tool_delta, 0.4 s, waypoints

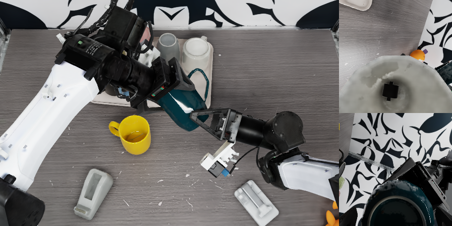R 58 623 305, -97 -12 23, -1 -87 -49, 93. L 17 596 338, 71 71 4, 69 -70 20, 83. Camera 860, 0 89 45, 100 0 0

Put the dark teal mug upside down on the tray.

R493502523500498498501 L501498501501500500484
